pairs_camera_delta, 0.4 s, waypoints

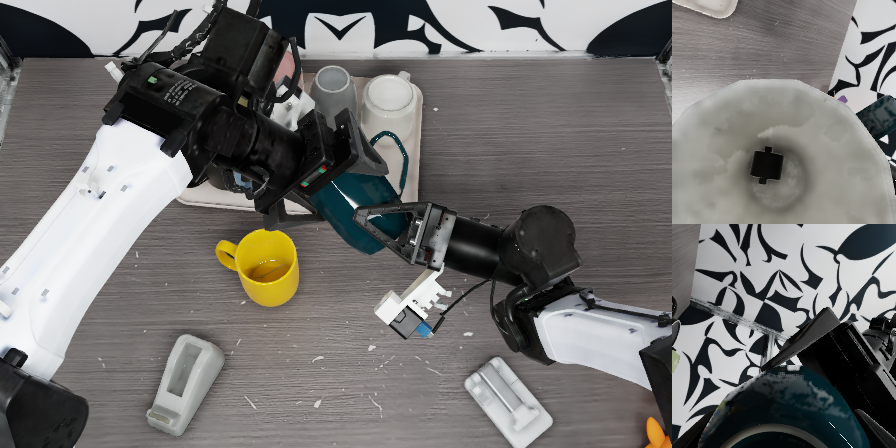R 32 -8 696, -96 -28 1, -3 5 -100, 79. L 11 -36 677, 70 29 65, 69 -49 -53, 94. Camera 860, 0 -45 -89

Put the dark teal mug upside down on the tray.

R: position x=+3 y=-4 z=+1 rotation rx=+0.5 ry=+0.7 rz=+3.3 grip=-16 | L: position x=-43 y=-14 z=-32 rotation rx=+0.3 ry=-0.4 rz=+0.0 grip=+1
